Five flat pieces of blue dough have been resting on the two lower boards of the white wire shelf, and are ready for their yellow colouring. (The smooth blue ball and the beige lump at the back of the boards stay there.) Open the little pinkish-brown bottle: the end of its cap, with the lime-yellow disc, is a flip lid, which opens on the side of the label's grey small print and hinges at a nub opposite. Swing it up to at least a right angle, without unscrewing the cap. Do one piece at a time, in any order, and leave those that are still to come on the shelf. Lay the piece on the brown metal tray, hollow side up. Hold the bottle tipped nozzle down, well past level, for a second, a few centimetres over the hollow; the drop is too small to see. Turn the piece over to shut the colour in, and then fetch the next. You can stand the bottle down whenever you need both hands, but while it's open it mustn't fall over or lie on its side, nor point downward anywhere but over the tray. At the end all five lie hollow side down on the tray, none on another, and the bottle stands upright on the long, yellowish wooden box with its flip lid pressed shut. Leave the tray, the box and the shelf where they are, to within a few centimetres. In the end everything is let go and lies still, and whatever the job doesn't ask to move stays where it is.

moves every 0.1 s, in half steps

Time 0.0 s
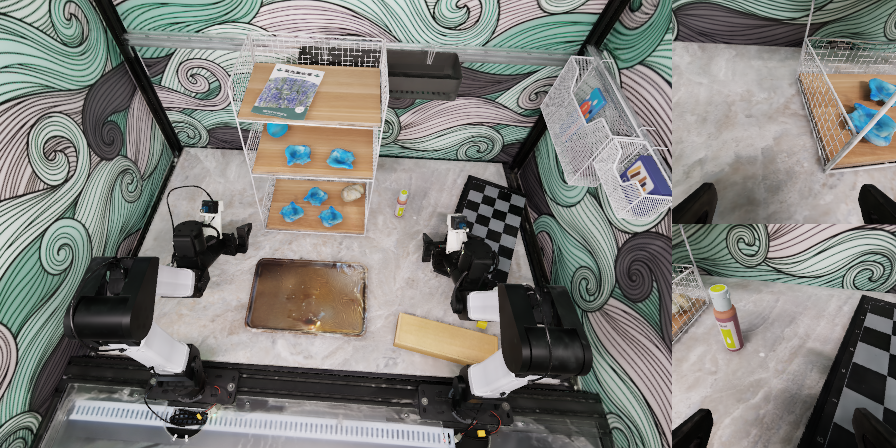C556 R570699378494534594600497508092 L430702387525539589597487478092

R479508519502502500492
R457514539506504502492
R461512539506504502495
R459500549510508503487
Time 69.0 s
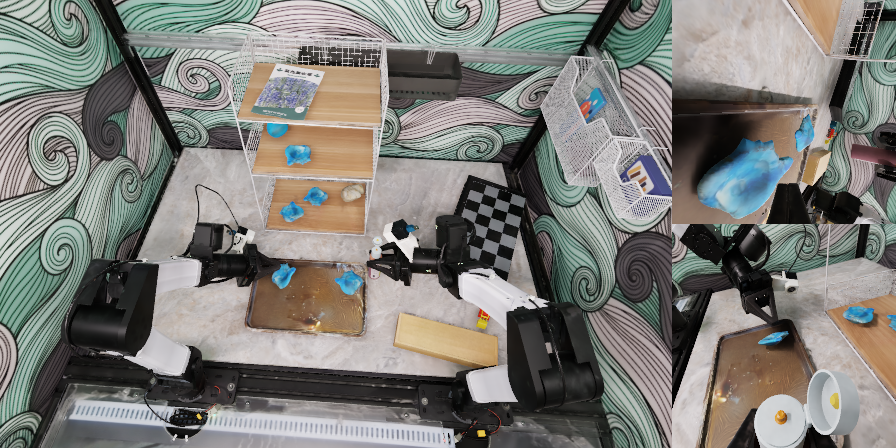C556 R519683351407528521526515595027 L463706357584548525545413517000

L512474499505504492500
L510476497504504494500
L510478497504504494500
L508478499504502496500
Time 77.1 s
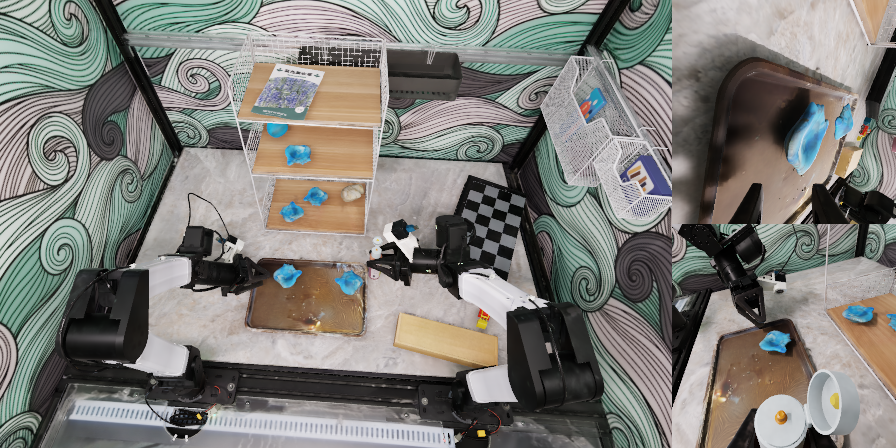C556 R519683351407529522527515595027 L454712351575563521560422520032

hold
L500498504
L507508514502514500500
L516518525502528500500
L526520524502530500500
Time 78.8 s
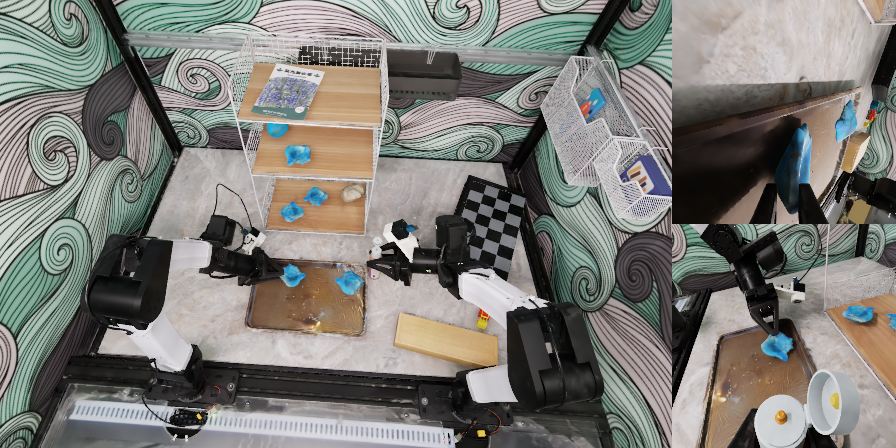C556 R519683351407529522527515595027 L463715356578562509561421509014

L498514496498498504486
L498514494496498504495
L498514494
L498514494
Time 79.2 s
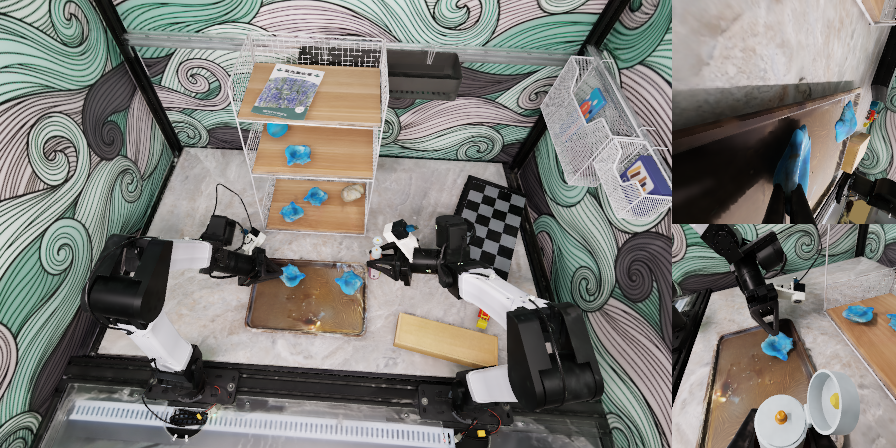C556 R519683351407529522527515595027 L463716356578561509561421509004

L498512496
L496508496
L496502496
L508478499499490492497
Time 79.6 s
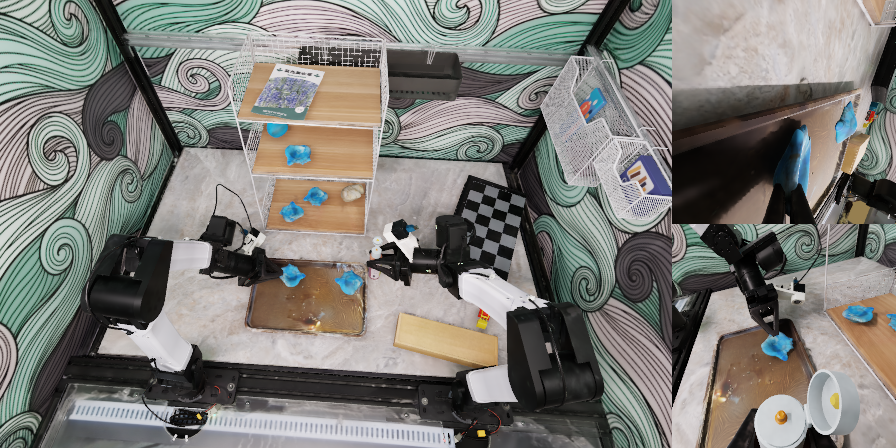C556 R519683351407529522527515595027 L463716356579561510560421510004

L522454501503482482497
L532426506506474470497
L547400515511472461497
L542408527516480467497
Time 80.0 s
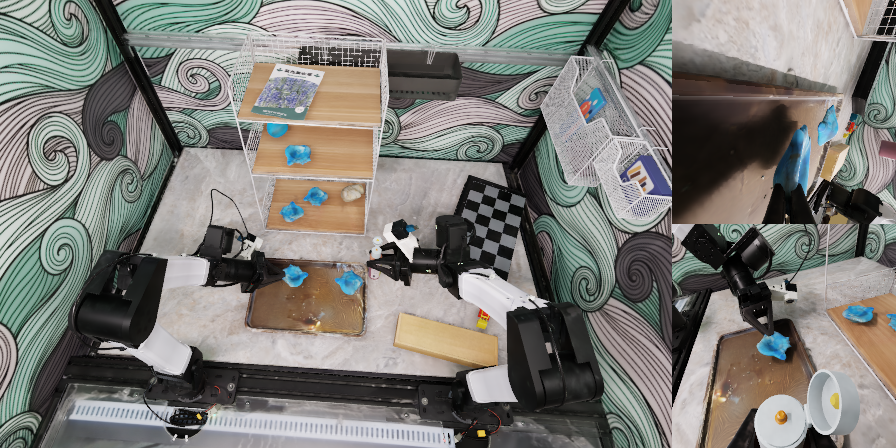C556 R519683351407529522527515595027 L466712354581555519552417519003

L530424530516490475497
L518444525513496483497
L513456515511500487497
L513460509511504489497
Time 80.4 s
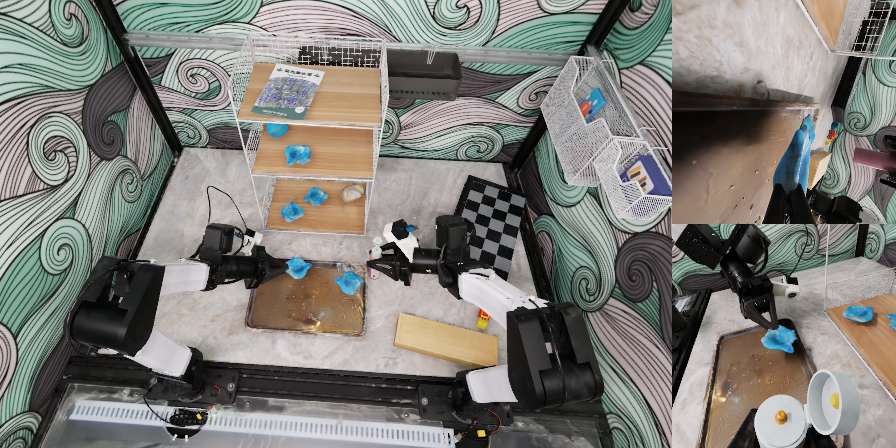C556 R519683351407529522527515595027 L468708356583550524546414521003

L513464507511504491497
L510468505511506491497
L508476503510504493497
L506486502506504496497
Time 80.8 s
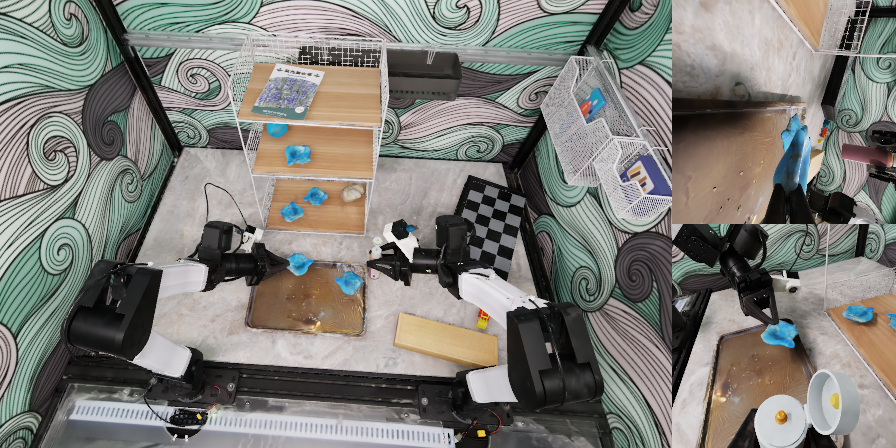C556 R519683351407529522527515595027 L469704357585546525543411516003

L504492502
hold
hold
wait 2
L500498502541520513497
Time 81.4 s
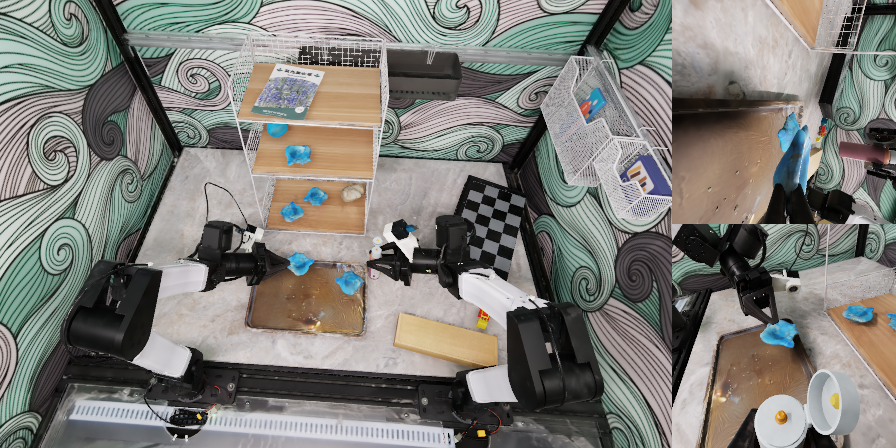C556 R519683351407529522527515595027 L469704357586545525543411514003

L498500502584542526497
L498500502617558536497
L498500502635566541497
L498502502641572543498
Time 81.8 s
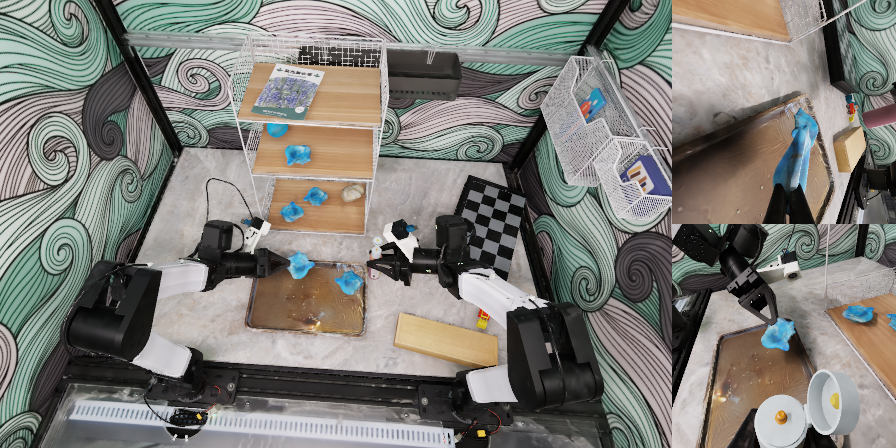C556 R519683351407529522527515595027 L469703357586545525551425458003

L498502502647574544498
L498502500649574546498
L498504500649574546498
L498504498649576546498
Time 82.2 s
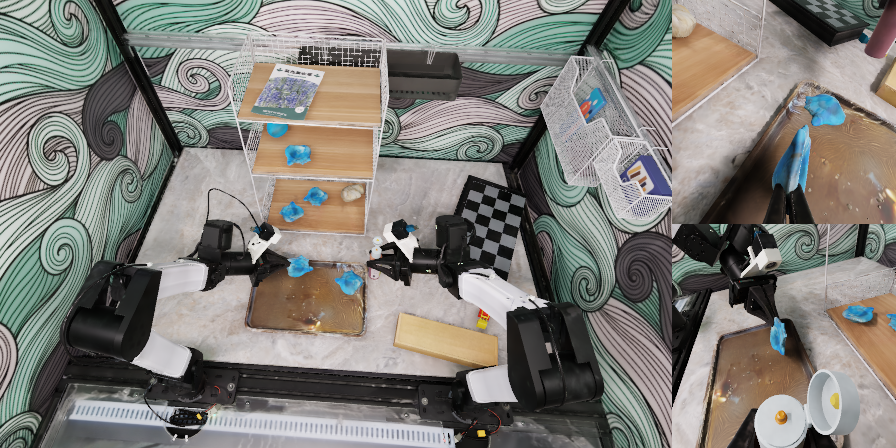C556 R519683351407529522527515595027 L469703358586544525535485408003

L498504500649576546498
L498504498649576546498
L498506498649574546498
L519506481617552538498
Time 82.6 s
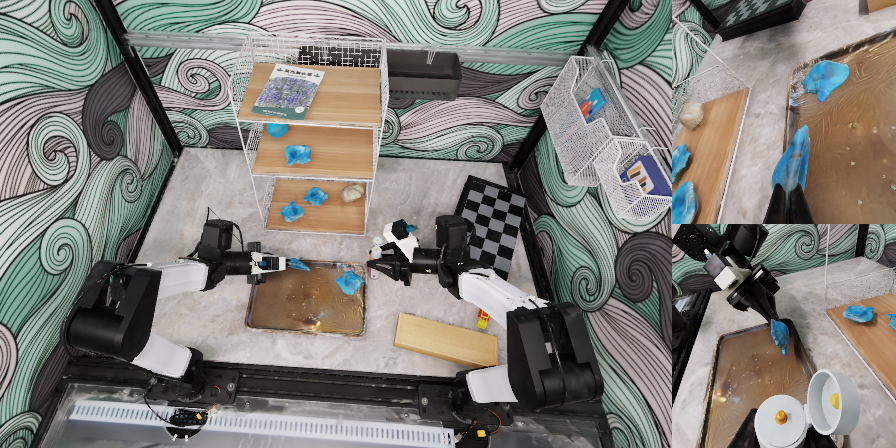C556 R519683351407529522527515595027 L470702358586544525497555416003

L538508463586530530498
L553512448562510524498
L553512454551496521498
L539510477541486517498
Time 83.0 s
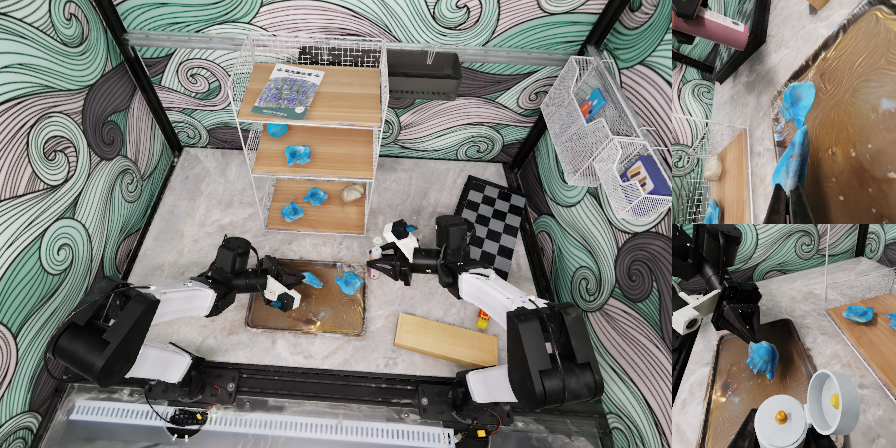C556 R519683351407529522527515595027 L479703347586544525478576439003

L537506485537480514498
L539504487537474512498
L533506488533476510498
L533504488535474510498
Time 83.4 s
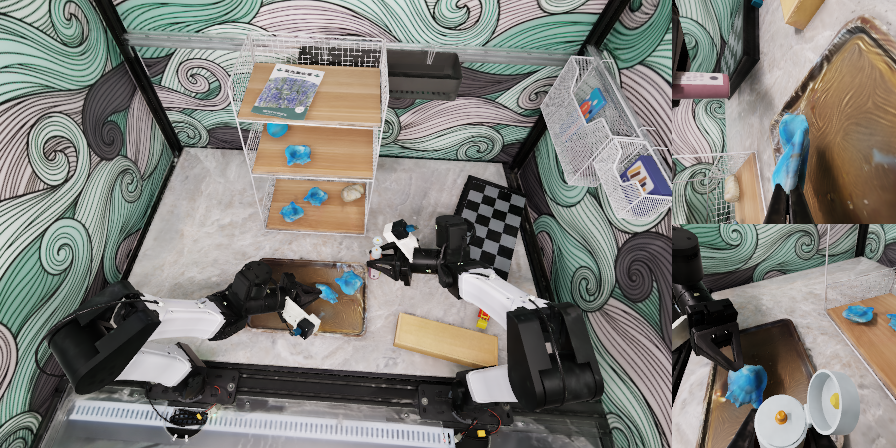C556 R519683351407529522527515595027 L491703337584544533472586457003

L534502492537470510498
L530508492531472510498
L529518488531472510498
L528524494535468510498
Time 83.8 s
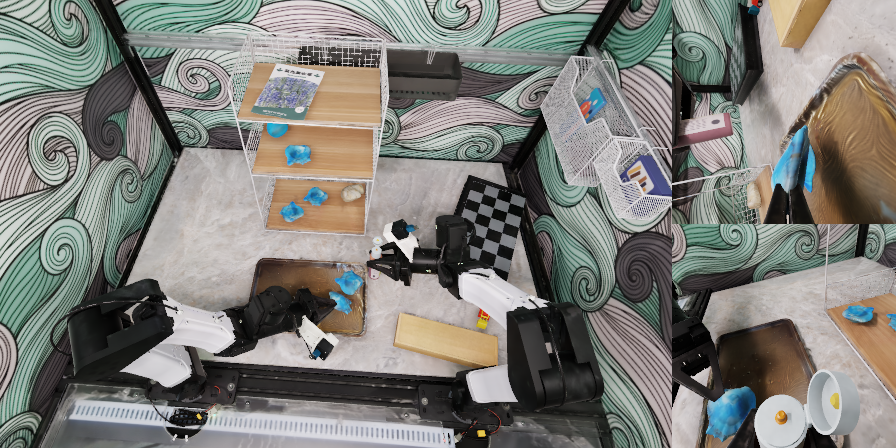C556 R519683351407529522527515595027 L499705330581542542468590471002

L516518505528470506498
L503516520522474501498
L493508539516476493498
L490510535512480495524
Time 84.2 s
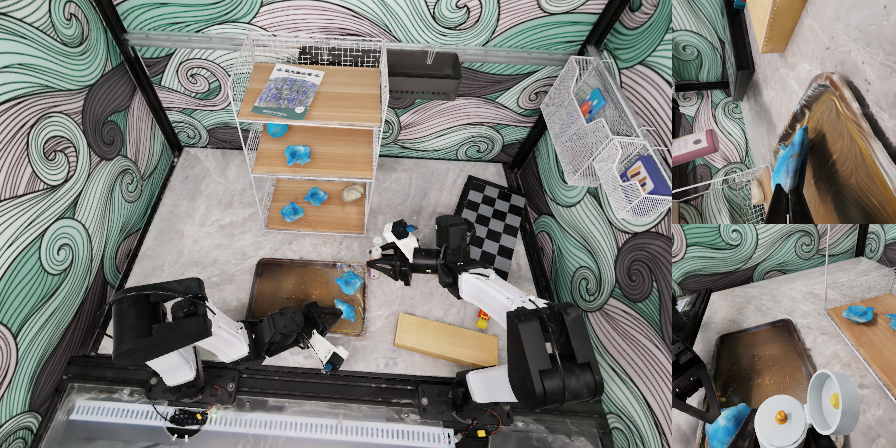C556 R519683351407529522527515595027 L502710328577540549467591477006

L490504525508486495524
L487498521506488498517
L487502517504488500500
L485508515502488502500
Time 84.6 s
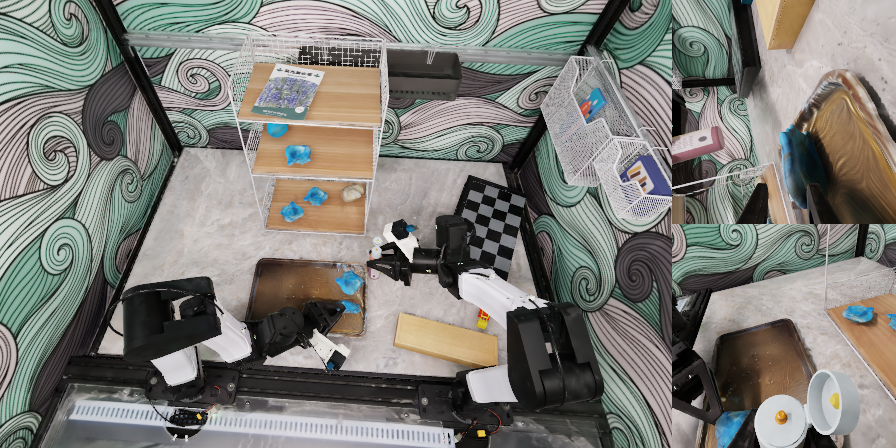C556 R519683351407529522527515595027 L503709328578537551469593478026

L485510515502488502500
L481516509497490510500
L478520499489494519500
L467520486482496527500
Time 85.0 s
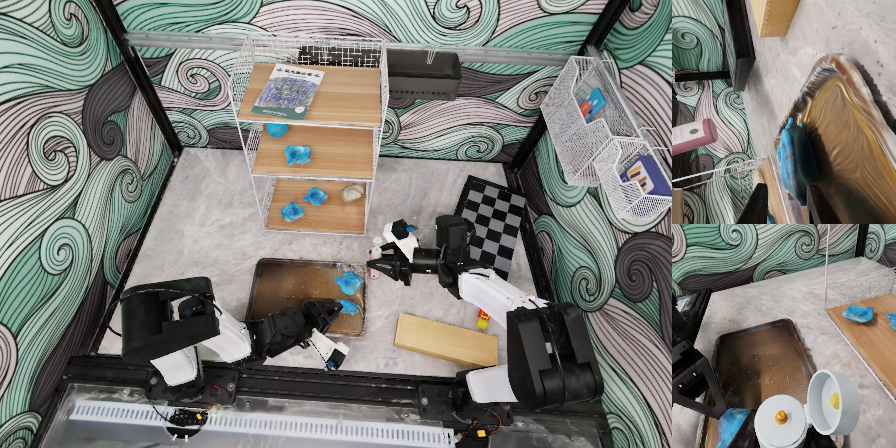C556 R519683351407529522527515595027 L501710330574541553467591477026

L460514477478498530500
L452504469471492520500
L443504462463486515500
L445496488464476508500
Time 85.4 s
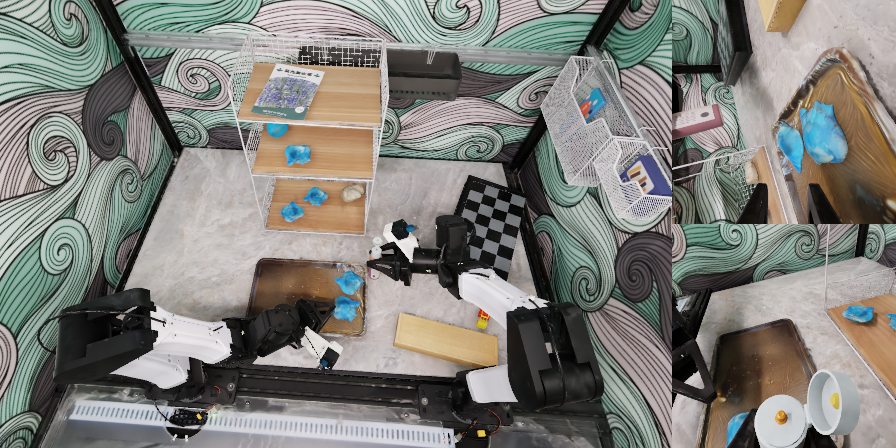C556 R519683351407529522527515595027 L496704327571547552466588467026

L451490515466468504500
L457482543470458500500
L462468557474454494500
L462456561475452490500
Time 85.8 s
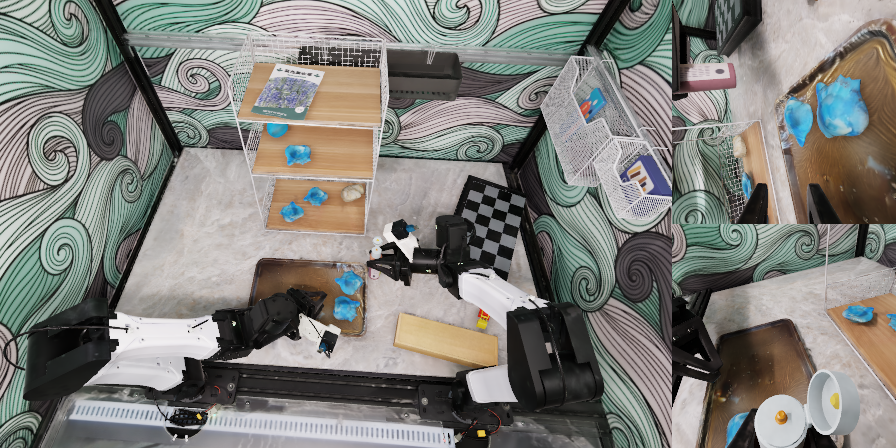C556 R519683351407529522527515595027 L492699332564551558475585453026

L464448563477452488500
L464446563477452488500
L464446561479452485500
L462446559479450485500
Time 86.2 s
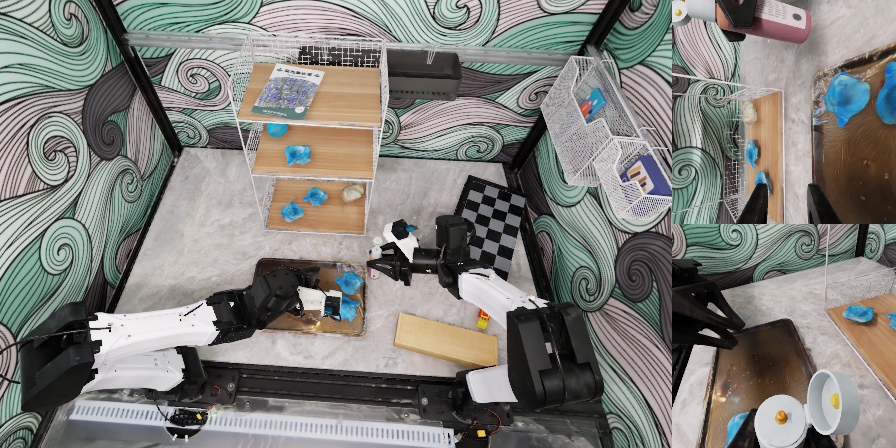C556 R519683351407529522527515595027 L488688344553550569498582442026

L460446559479450485500
L462444559477450486500
L460450561477450486500
L460456559475450488500
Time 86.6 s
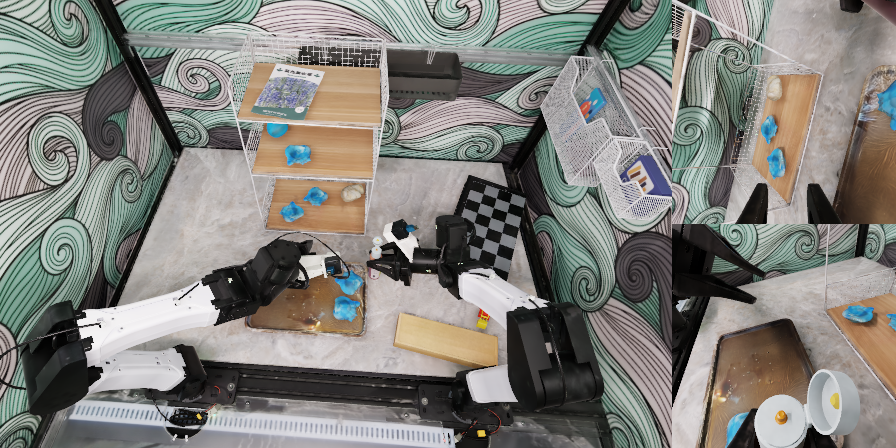C556 R519683351407529522527515595027 L485677354542549576519577439026

L458460557475450488500
L460456555475450486505
L459456553477450486505
L458456555477450486500
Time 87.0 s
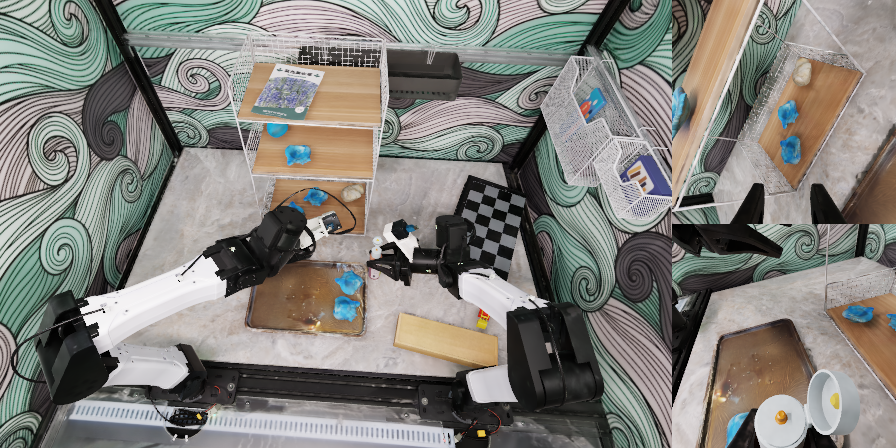C556 R519683351407529522527515595027 L482665366527553581544568441030

L456458555475450488500
L456458559475450486500
L456458563475450486500
L464478555479462491500
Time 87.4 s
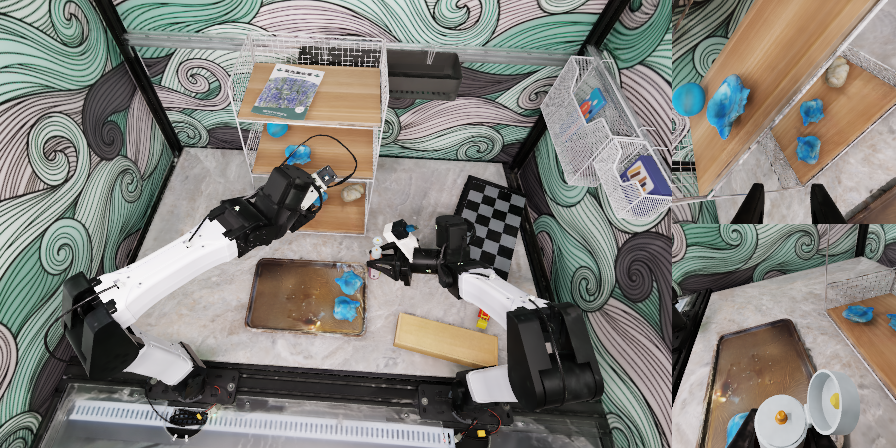C556 R519683351407529522527515595027 L478655379514556582564558449030

L469500540482474497500
L476516524484484503500
L481516517486490505500
L489506517490492503500
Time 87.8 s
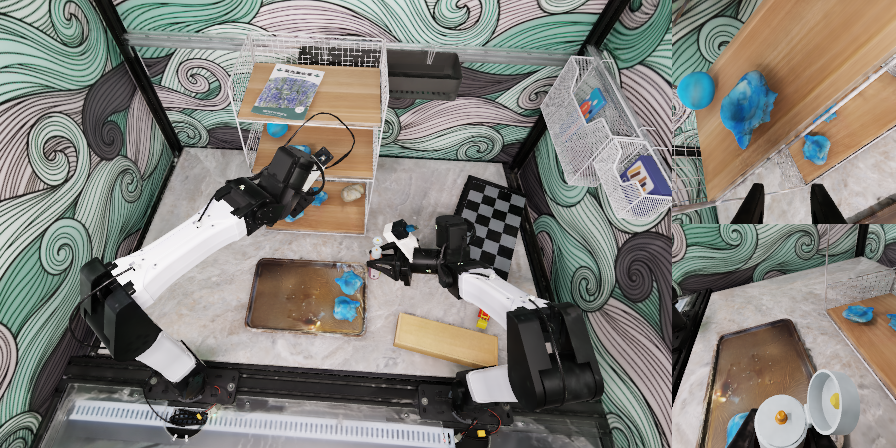C556 R519683351407529522527515595027 L476655385507560580569555453030

L489502513492494501500
L491502513492496501500
L491504511492496501500
L493504513492496501500
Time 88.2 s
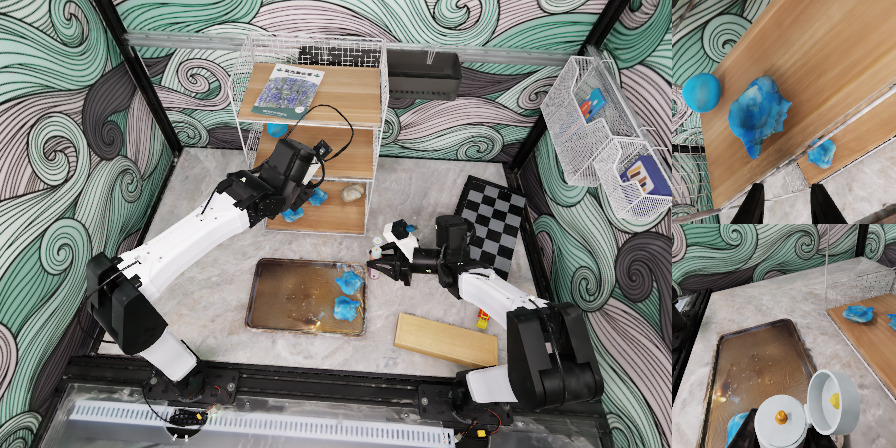C556 R519683351407529522527515595027 L475654388505560580570555454030

L495504508492498501500
L496506502492498501500
L496506498492500501500
L496506494494500500500
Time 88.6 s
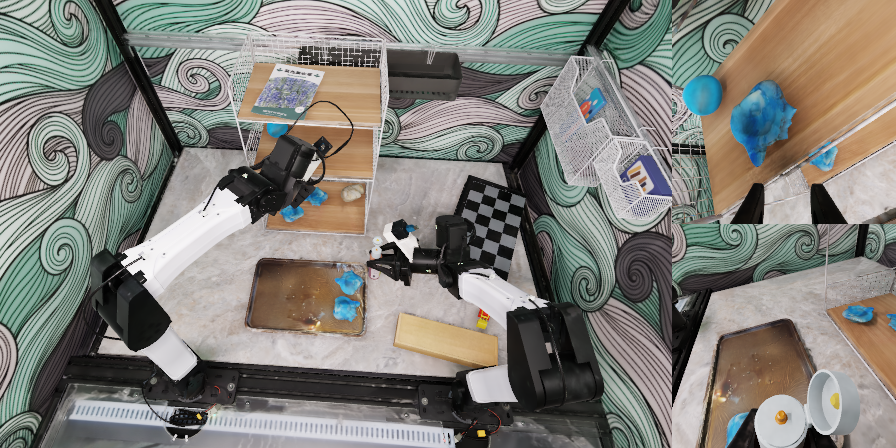C556 R519683351407529522527515595027 L476654390505561579570554454030

L496506494494500500500
L494506494494500500500
L494506494494500500500
L494506496
L496502496
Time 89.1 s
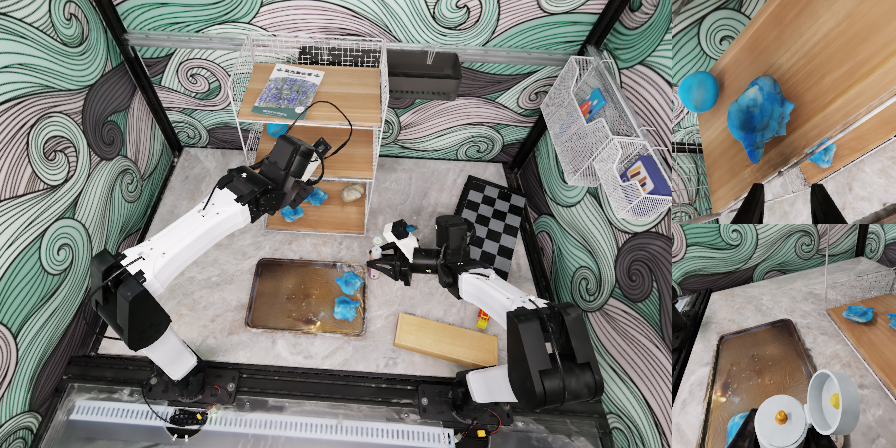C556 R519683351407529522527515595027 L475655389505562578570554453030

hold
hold
hold
hold
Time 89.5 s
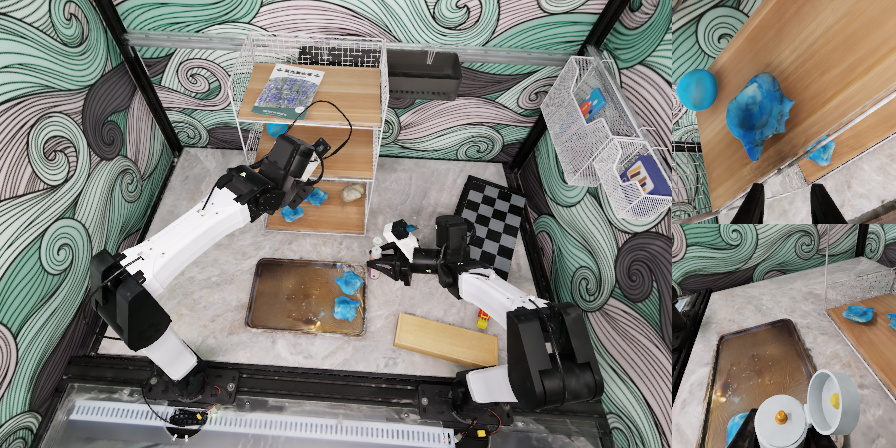C556 R519683351407529522527515595027 L475655389505563578570553453030

hold
L500500502503528538500
L500498502505558576500
L500500500507582608500
L500504500508596624500
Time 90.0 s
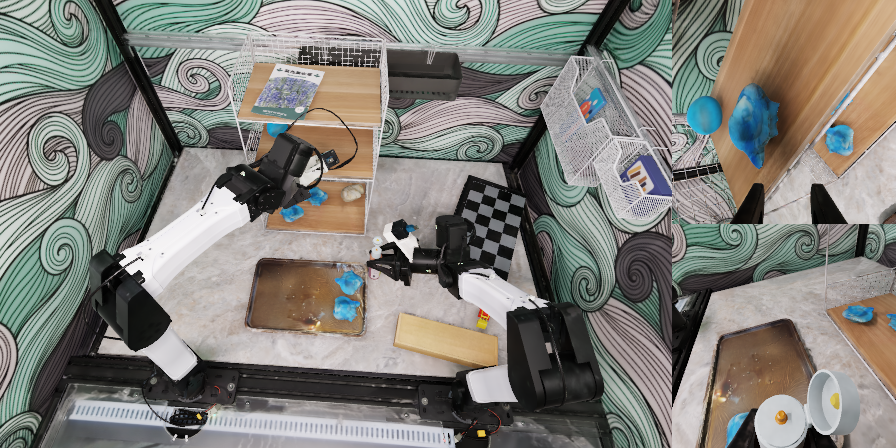C556 R519683351407529522527515595027 L475654389505562578537571440030

L501506514506572596500
L504506528504546562500
L505504538502524534500
L505502540501514518500
